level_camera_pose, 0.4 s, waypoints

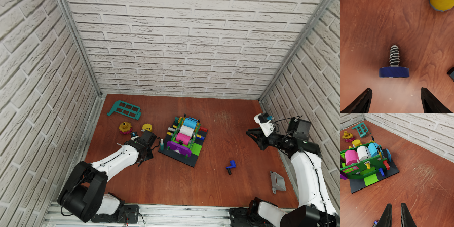R 385 654 408, -53 54 65, 78 0 63, 15. L -127 845 372, -13 93 35, 93 -1 37, 69. Camera 905, 3 79 61, 100 -4 0
R596663352447554565578500563015 L468711343487593535593499537069

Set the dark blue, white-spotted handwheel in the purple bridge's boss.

R596663352447555564577500563015 L467711344485591538593500537070
